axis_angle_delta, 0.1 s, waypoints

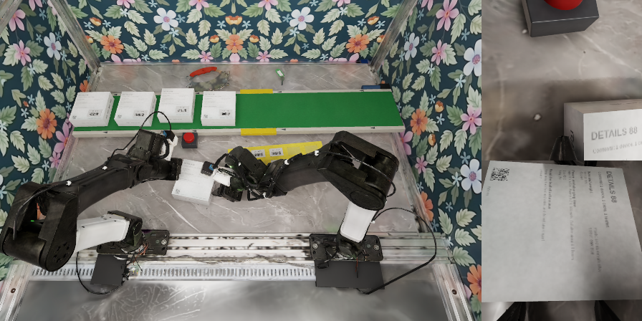R 178 70 26, 18 68 -71, 98 -20 7, 54. L 230 202 26, 40 -33 -85, -18 -94 28, 0. Camera -180 -17 838, 48 2 -88, 3 -100 -1

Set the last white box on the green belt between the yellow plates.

right position: 0.2 1.4 0.0; rotation: -0.48 0.60 0.64 1.0; gripper: 5.5
left position: 0.1 -0.9 0.0; rotation: -0.51 0.00 -0.86 1.1
